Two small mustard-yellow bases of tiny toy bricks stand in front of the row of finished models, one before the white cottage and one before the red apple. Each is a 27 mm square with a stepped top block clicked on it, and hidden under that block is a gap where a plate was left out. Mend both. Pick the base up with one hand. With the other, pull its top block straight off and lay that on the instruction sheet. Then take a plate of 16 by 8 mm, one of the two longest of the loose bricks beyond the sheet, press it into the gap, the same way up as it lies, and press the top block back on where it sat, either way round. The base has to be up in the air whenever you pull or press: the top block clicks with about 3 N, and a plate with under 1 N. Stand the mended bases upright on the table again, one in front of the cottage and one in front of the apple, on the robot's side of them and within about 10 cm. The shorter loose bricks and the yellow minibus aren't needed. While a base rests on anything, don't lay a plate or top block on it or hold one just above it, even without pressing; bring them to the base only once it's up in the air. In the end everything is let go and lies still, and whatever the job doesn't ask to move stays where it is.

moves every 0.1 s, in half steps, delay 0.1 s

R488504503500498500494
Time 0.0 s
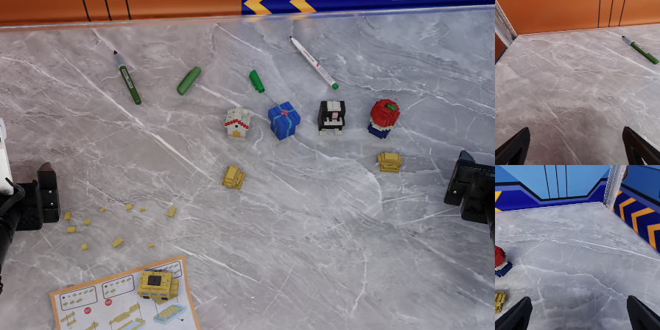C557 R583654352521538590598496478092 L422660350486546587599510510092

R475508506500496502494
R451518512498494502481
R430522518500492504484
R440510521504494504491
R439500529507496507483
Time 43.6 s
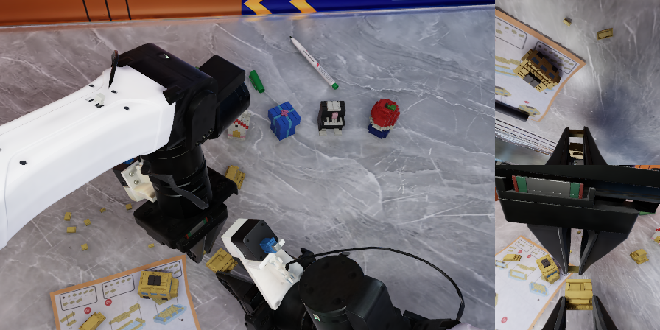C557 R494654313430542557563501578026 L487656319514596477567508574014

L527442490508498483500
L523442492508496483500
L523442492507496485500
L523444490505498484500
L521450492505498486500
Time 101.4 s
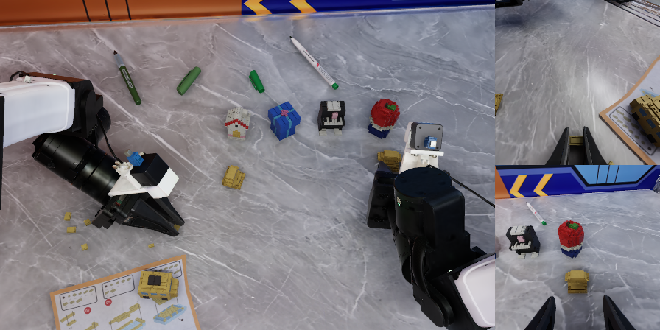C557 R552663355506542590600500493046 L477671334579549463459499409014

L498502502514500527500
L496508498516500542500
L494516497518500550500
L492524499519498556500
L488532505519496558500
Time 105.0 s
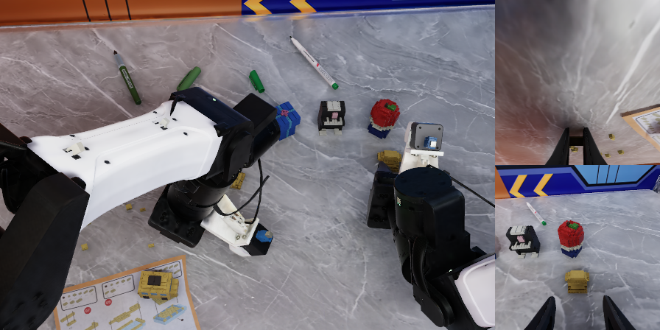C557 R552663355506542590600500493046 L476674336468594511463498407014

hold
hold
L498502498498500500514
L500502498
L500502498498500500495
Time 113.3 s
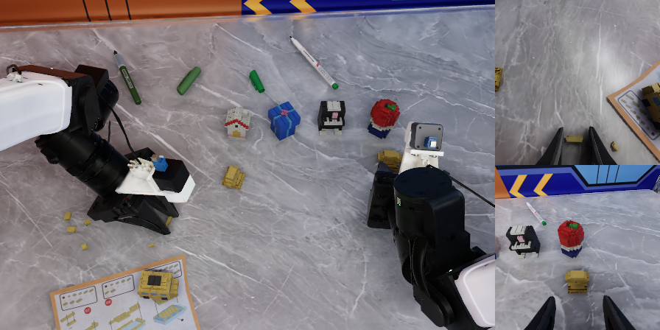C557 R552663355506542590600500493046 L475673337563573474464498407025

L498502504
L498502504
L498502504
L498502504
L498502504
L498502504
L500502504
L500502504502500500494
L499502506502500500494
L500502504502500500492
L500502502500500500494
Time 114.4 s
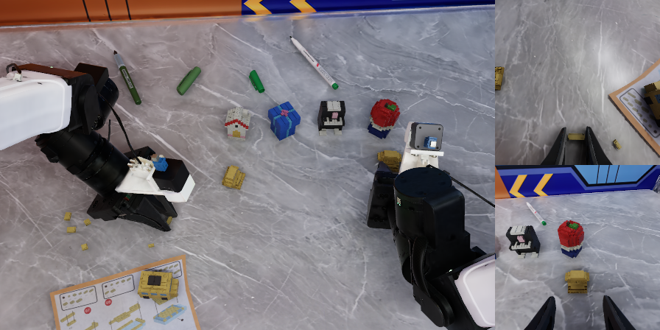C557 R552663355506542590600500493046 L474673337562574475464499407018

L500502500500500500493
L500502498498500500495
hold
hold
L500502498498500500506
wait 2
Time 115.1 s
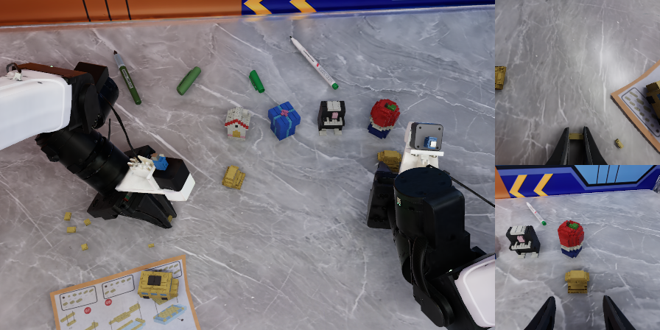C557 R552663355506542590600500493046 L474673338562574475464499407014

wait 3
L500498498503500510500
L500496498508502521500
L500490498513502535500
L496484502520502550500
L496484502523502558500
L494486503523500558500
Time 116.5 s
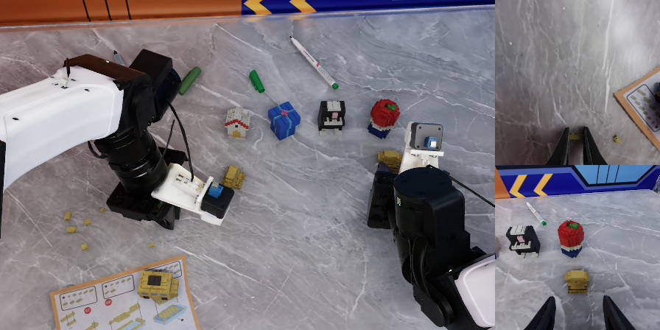C557 R552663355506542590600500493046 L475673337519597488459497409014

L489486507526494552500
L487486507526494552500
L491484507526494550500
L497488506521494538500
L500494504516494525500
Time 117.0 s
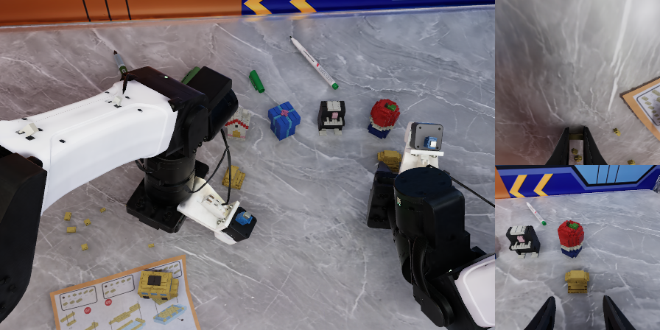C557 R552663355506542590600500493047 L473673338483599503459496409014

L502498504511494511500
L504502502506494501500
L508502501502494496500
L512502497501496494500
L512502495501496492500
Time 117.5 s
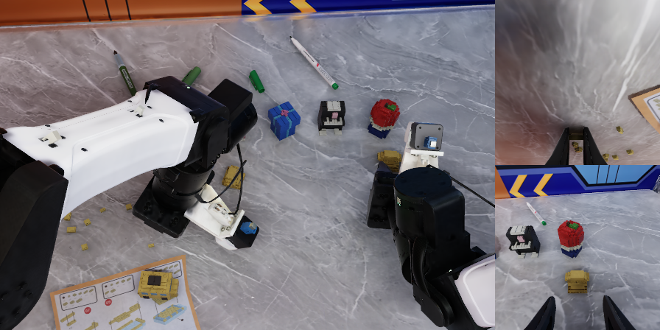C557 R552663355506542590600500493047 L472674339473596508459496409014

L514502495501496492500
L515500493499496492500
L513502493499496492500
L513500493499496492500
L512500495499498494500
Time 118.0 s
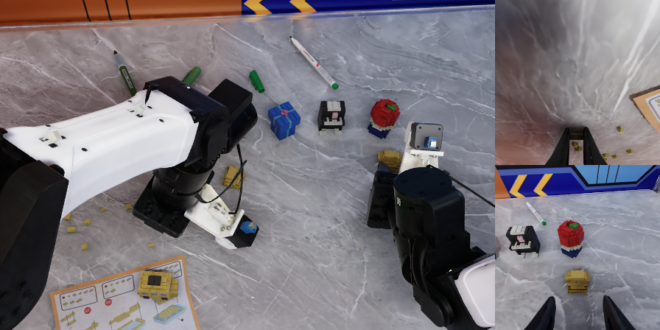C557 R552663355506542590600500493047 L472674339472596508460497408014

L512500495499498494500
L510500495
L508500495
L508500497
L508500497
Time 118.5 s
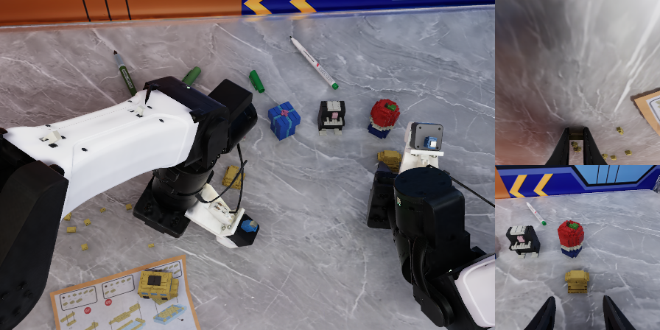C557 R552663355506542590600500493047 L472674339472596508462497408014

L508500497
L508500497
L508500497
L508500497
L508500497
L508500497
L508500497
L508500497499502494514
L508500497
L508500497498502496496
L508500501500502496489
L506500499500502496494
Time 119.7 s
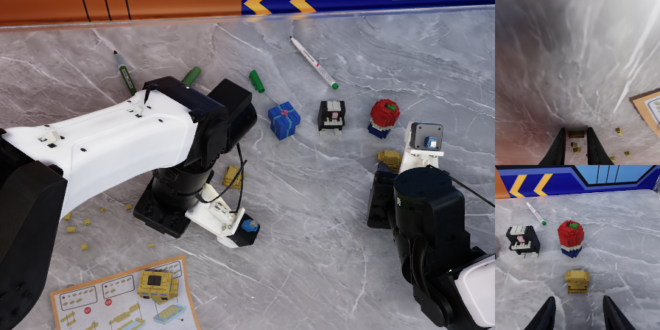C557 R552663355506542590600500493047 L473674339474596508462498408019

L503500494
L503500494
L503500492
L503500494496502500506
L503500494496502500506
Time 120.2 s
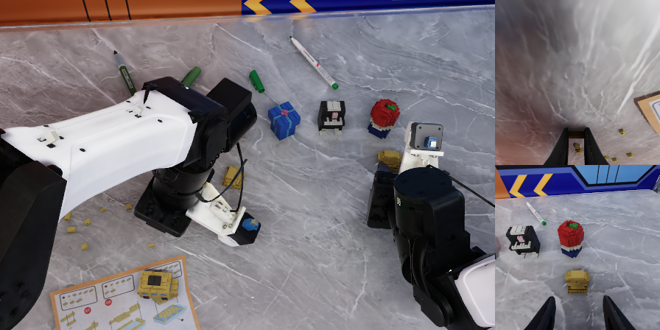C557 R552663355506542590600500493047 L473674339474596509462498408017

L503498494498502498512
L504498498498502498509
L506498501500502498505
L506498503
L506498503
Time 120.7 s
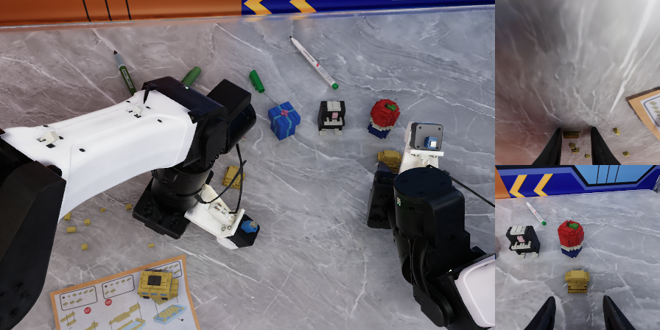C557 R552663355506542590600500493047 L472674338474596507462497407029

L506498503
L506498503
L506498503
L506498503
L506498503
L506498503
L506498503
L506498503
L506498503
L506498503
L506494503
L506490503
L506474505500498496500
L506458505499494494500
L504436502499482488500
L498416502501472486500
L478412496503460488500
L465408491505452490500
L455406486509446491507
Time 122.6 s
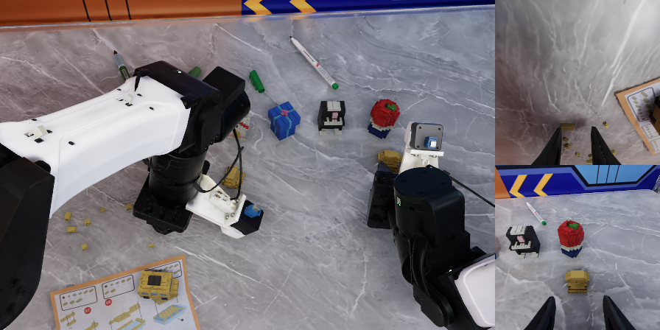C557 R552663355506542590600500493047 L473670336480598499475494403030

L451408482511444491507
R498500500 L446418475509444493507
L444428473506444495500
R488498501500492500500 L446434473506442497505
R478500500500486500500 L448434473506442497500
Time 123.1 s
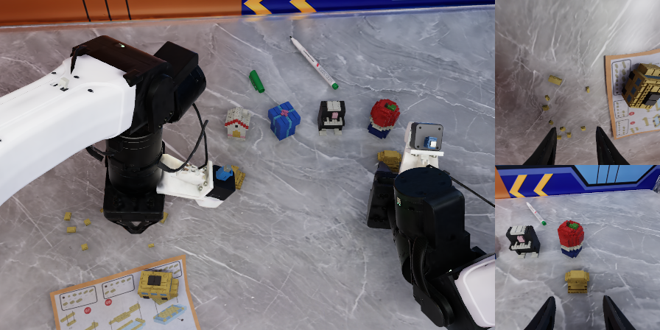C557 R552663355506542590600500493047 L465660332487599494510496401040

R458498500500472500500 L458438478508442497500
R442498501502460500500 L463442483508442499500
R428496502502450500500 L475450488506442501500
R422496501502444500500 L481458488506442503500
R418498501502440500500 L485460491506442505500
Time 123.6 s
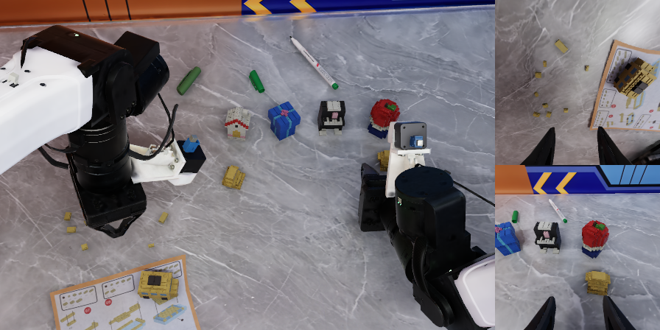C557 R545663355490543590599500510047 L459656329491599490544495410042

R413494503504438502500 L485458493506442505500
R413490506504440502500 L484458495506440505500
R413484506506440503500 L484456499506440505500
R413484505506438503500 L486454501508440505500
R416492501502438502500 L486454503508440505500
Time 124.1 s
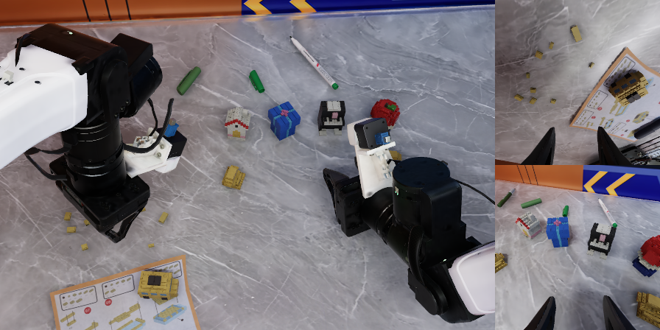C557 R531663355461543581590501543047 L458655327493599485572495431042

R418500495500438500500 L488454503508440505500
R418504491498438500500 L488452505507440507500
R419508487498438500500 L488452505509440507500
R423512487496438500500 L488452505509440507500
R427516484496440500500 L486456503508442505500
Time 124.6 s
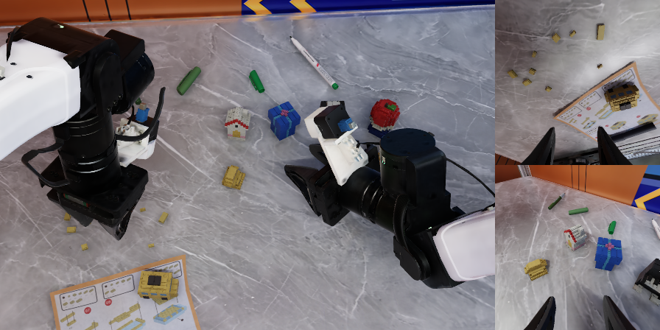C557 R516661356435541564570500571047 L458654326496598482592496461042

R435518482496444500500 L486454503508446505500
R447518481494454499500 L488454503510456505500
R456518480494460499500 L488454503510462505500
R462516481494464499500 L488454503510468505500
R466516481494468499500 L488454503510474505500
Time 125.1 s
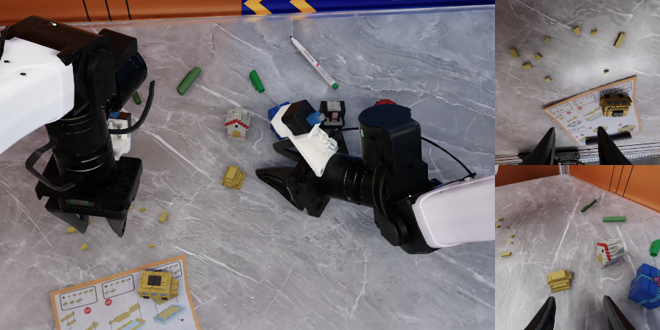C557 R506663356421541545549500587047 L457654325500598480599498490042

R470516481494472499500 L486454503510478505500
R473516482494474499500 L486454503512480503500
R481514484494480499500 L486454505512486503500
R479514484494480501500 L486454505512486503500
R477514484494480501500 L486456503510486503500
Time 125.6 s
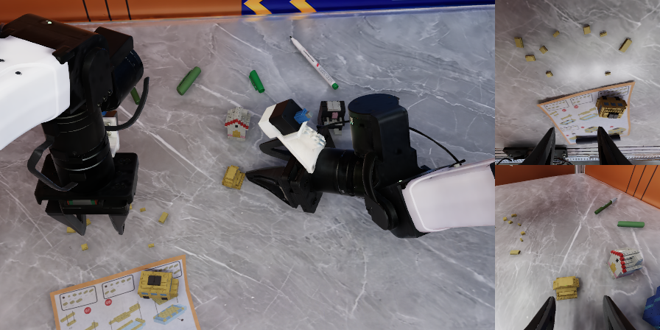C557 R503664356416541536539500592047 L457653325501598480600499502042

R479514484494480501500 L486458503510486505500
R483512484494484501500 L486458503510490505500
R487508483494486501500 L486458503510496505500
R489508483494488501500 L486458503510498503500
R489508485494490501500 L486458503510500503500
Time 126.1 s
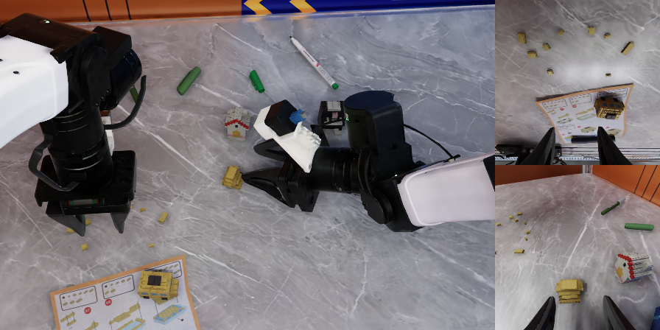C557 R501664356414541532535500594047 L457653325502598479600500508042

R489508487494492501500 L486458503510500503500
R491506489494492499500 L488462505510500503500
R493506491496494500500 L492474505508500503500
R495502494 L494490503
R498502496 L494502501
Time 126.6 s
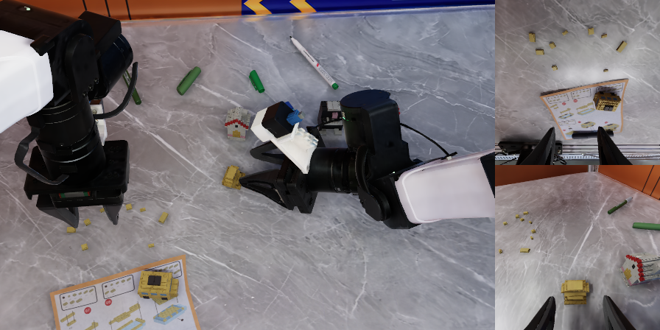C557 R500665355413541527531502595047 L456648325503599483600499509042

L498504502
L500504504
L500504502
L500504502
L502504502
L502504502
L502504502
L502504502
L502504502
hold
R498510500
R494518501
R490524501
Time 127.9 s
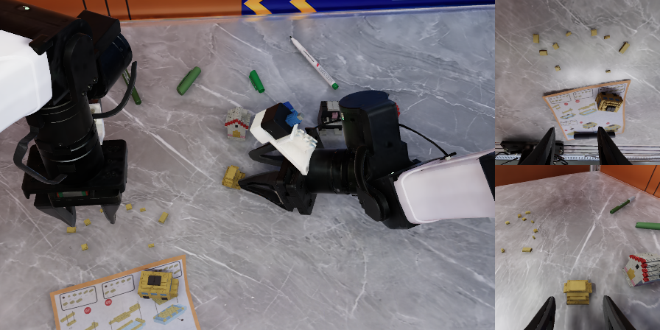C557 R500666354413542526530503595047 L455647326501599484600500509042

R490522503
R489514507504500502500
R491506511506500503500
R493504513508502503500
R493502513508502503500
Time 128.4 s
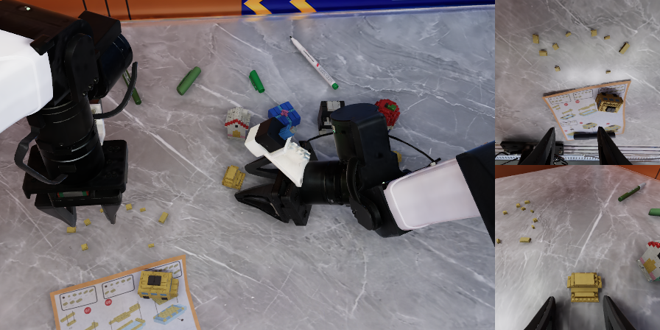C557 R499672353413543524529505596047 L456648326501599484600500509042

R493500511506502503500
R495502510
R497506510
R497504508
R499504506
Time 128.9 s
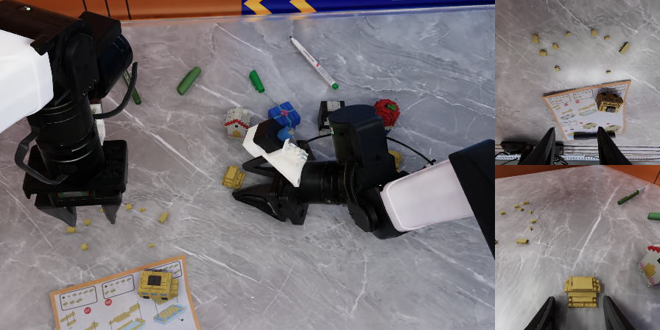C557 R498672354412541525528502596047 L456648326501599484600500509042

R500504504
R500504504
R500504504
R500504504
R500504504
R502504504
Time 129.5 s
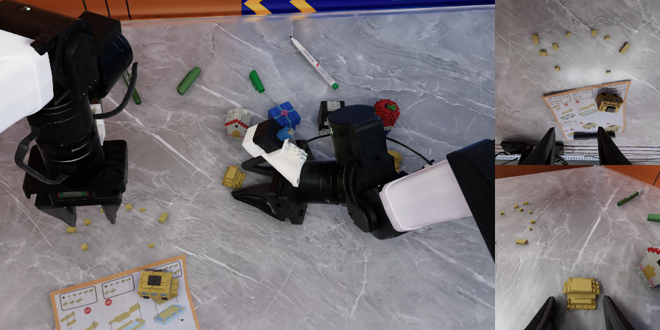C557 R497672354412541525528502596047 L456648326501599484600500509042

R502504504
R502504502
R502504502
R502504500
R502504500
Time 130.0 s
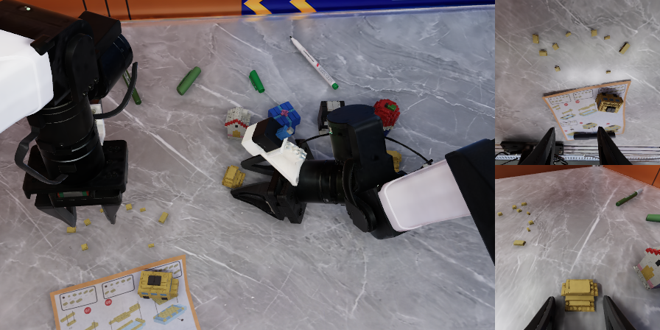C557 R497672354412541526529502596047 L456648326501599484600500509042

R502504500498500498460
R502504500498500498460
R502504496498500500473
R502504496498498500475
R502504496498498500475
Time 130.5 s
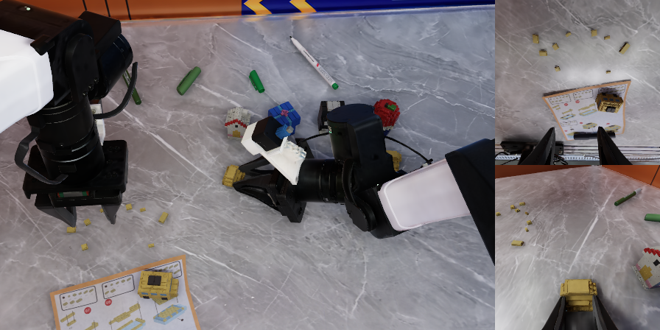C557 R497672355413541526530502595026 L456648326501599484600500509042

R502504496498498500475
R502496496 L504500500500498500500
R502488496 L508498501500494500500
R501470484500502500490 L524498500498482500500
R500454472500504500490 L538496501498472498500
R501442446500512500490 L552494501496462498500
R494432429502518500490 L560492497496456498500
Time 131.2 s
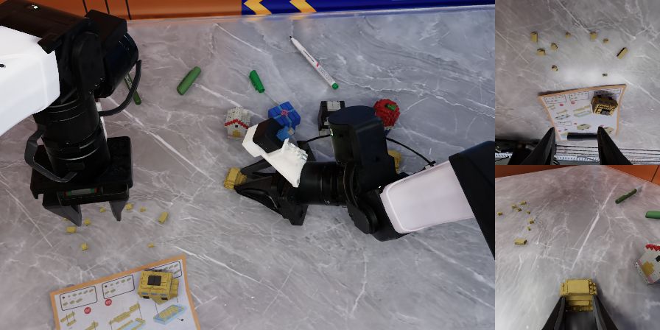C557 R498672352414543527531504595026 L458648327502599484598500517042

R489428443508518505490 L551492496496460498500
R486424451513520507490 L547492494494460497500
R490420457517526510490 L545492494494460497500
R490418453517528510490 L547494496494462497500
R484410448521528512490 L551494494494460497500
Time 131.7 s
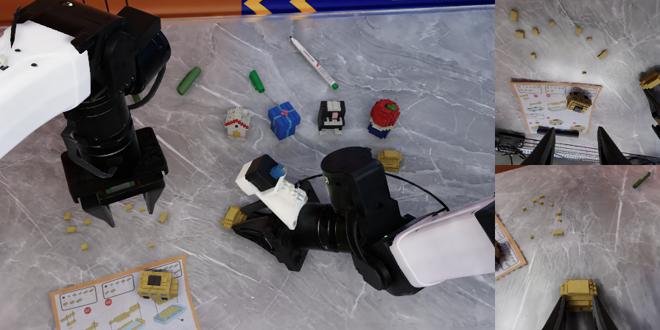C557 R497670335419550532540507591026 L467647327508598484592499540042

R486406453521530514490 L553494495494458497500
R490412455521532514490 L551494496494460497500
R492414453519532516490 L557496489494460497500
R492416457519534516490 L560498485494460497500
R495422467517530516490 L556500483496464498500
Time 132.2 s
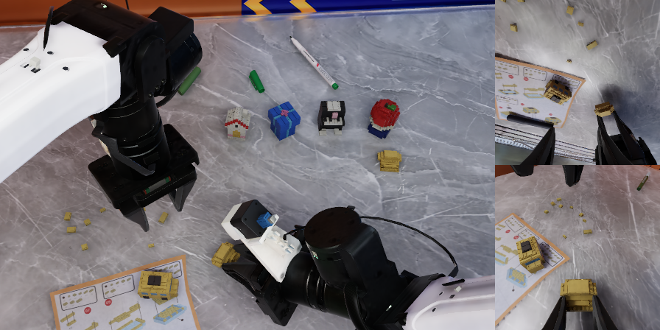C557 R495664319425551543551503586026 L476647326512598483580500560042

R497428486515526517490 L554502481496470498500
R504440500513522515490 L546504478498474498500
R508452503511518513490 L542506476498478498500
R504454498509514513490 L534508475498482498500
R500452498509510513490 L526508476496486498500
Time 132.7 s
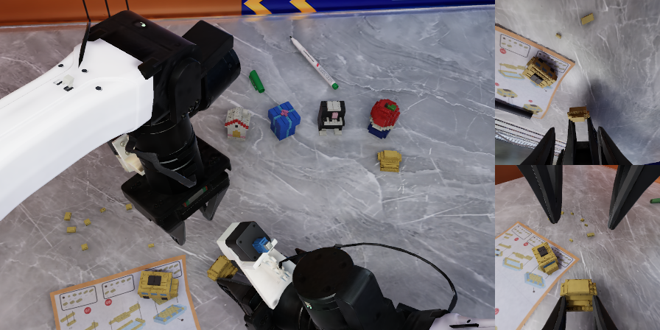C557 R494660313430549552560501580026 L485648323515598484570501571042

R498450500511508515490 L518502481498490498500
R498452504511506515490 L516500481498492498500
R498454504511504515490 L516500479498494498500
R495452506511502515490 L516500475498494498500
R494452503511502515490 L516500475498494498500
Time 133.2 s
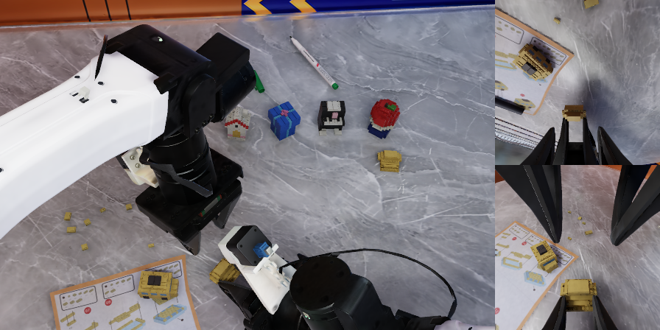C557 R495660313432549554563500578026 L489650321516598485566501575042

R494454505509500515490 L514498477
R494464503507500511490 L510494483
R496480504505500506490 L505492486
R498492502 L503490488
L501490486
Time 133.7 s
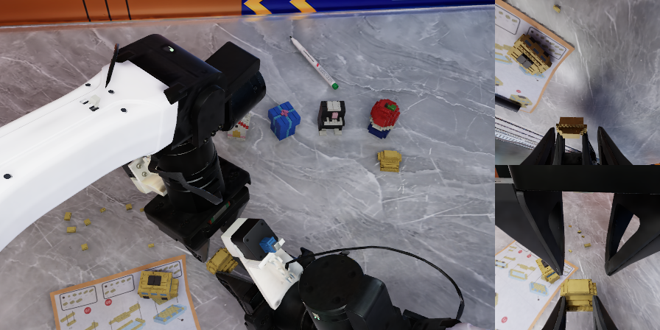C557 R494654313429542557563501578026 L490651319516597484564502577042

L501490486
L501490488
R500504500 L503488492
R500504500 L502490496
L500496498
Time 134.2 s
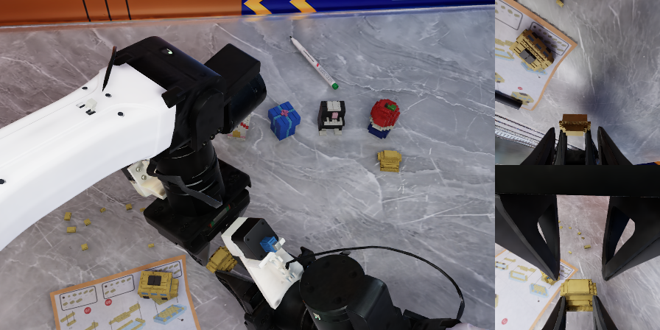C557 R494654313429542557563501578026 L491650318517597484564501577042

R500504500
hold
R500504500
R500504500
L500508498
L505514494502500500500
L506518495
L508516499
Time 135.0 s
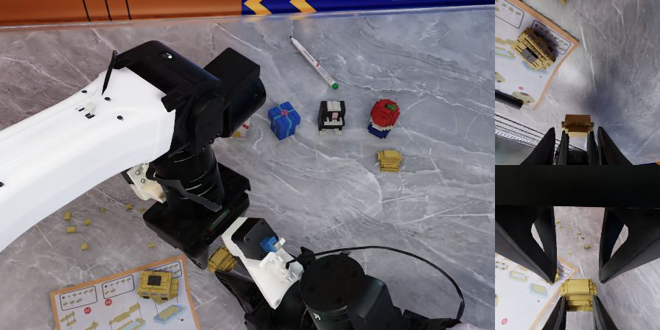C557 R494654313429542557563501578026 L491651317517597483564502577042

L508512505506498499500
L507508507506498499500
L506506505506498499500
L505506506506500499500
L503504506
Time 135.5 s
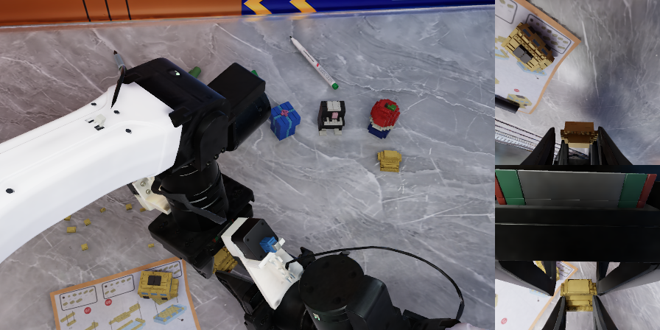C557 R494654313429542557563501578026 L492654316517597484564502577042

L501500508
L501498506
L499498506
L500498504
L500498504
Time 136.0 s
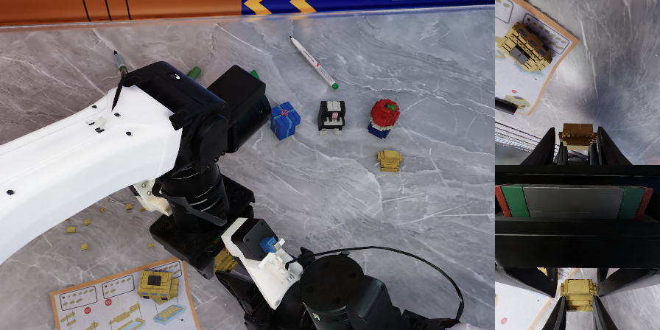C557 R494654313429542557563501578026 L492654316517597485564501577042

L500498504
hold
hold
hold
hold
L498500504
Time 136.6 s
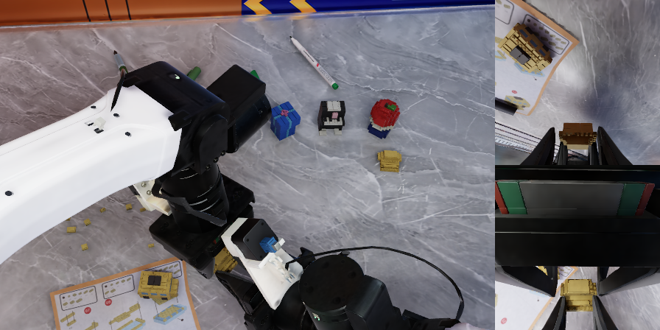C557 R494654313429542557563501578026 L492654316517597485564500577042

L497500506
L497500506
L497500506
L498500504
L500500504
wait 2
L499500506
L499500508
L499500508
L499500508
L501500508
L501500508
L501500508
L501502506
L500504502
L500506500
L500506498
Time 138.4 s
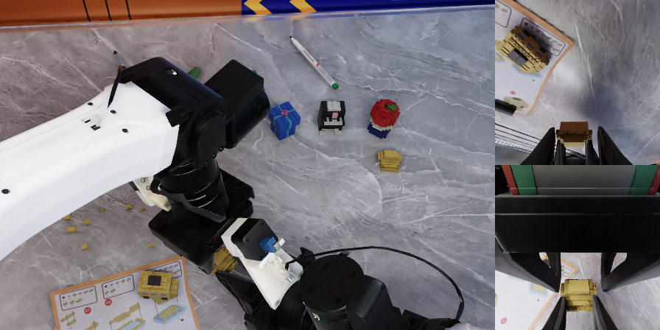C557 R494654313429542557563501578026 L492654317518597486564499577042

L500506498
L500506498
L500506500
hold
hold
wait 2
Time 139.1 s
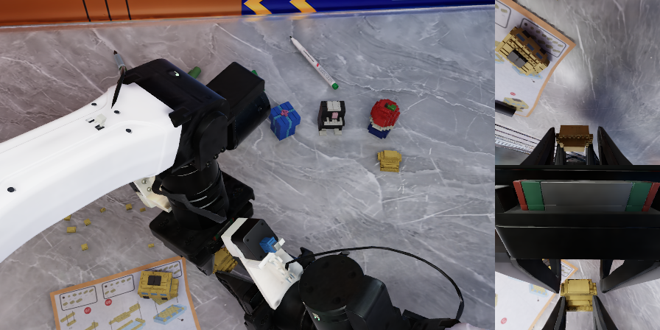C557 R494654313429542557563501578026 L492654317517597486564500577042

hold
L500498500500500500477
L500498500500500500477
L500498500500500500487
L500498500500500500487
L500498500500500500487
L500496500
L500492500
L500486500
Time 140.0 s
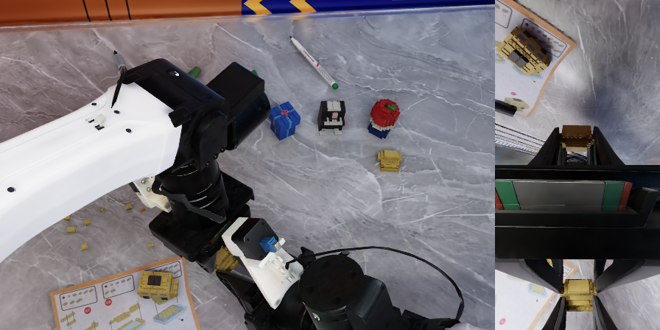C557 R494654314430542558564500577026 L492654317517597485564500577034

L498480500
L496474500
R502506498 L496470500
R502508498 L496470500
R500506498 L494476499
